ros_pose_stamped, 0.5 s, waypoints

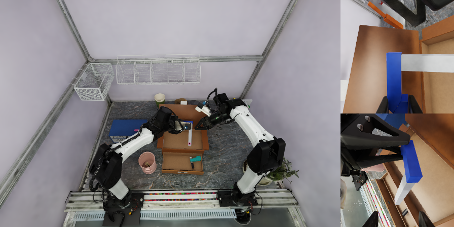R 316 -106 233, -4 75 -66, 61 -51 -61, 46. L 366 -21 209, 50 -70 -51, -71 1 -71, 22. Camera -115 52 888, 63 0 -77, -1 -100 -1
right_pose: {position: {x: 0.3163, y: -0.1060, z: 0.2328}, orientation: {x: -0.862, y: -0.299, z: -0.116, w: 0.393}}
right_gripper: {position: 0.0464}
left_pose: {position: {x: 0.3664, y: -0.0208, z: 0.2085}, orientation: {x: -0.501, y: 0.709, z: -0.496, w: 0.003}}
left_gripper: {position: 0.0222}

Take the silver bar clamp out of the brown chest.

right_pose: {position: {x: 0.3164, y: -0.1060, z: 0.2333}, orientation: {x: -0.861, y: -0.299, z: -0.116, w: 0.393}}
right_gripper: {position: 0.0465}
left_pose: {position: {x: 0.3649, y: -0.0249, z: 0.2316}, orientation: {x: -0.481, y: 0.702, z: -0.525, w: 0.001}}
left_gripper: {position: 0.0000}
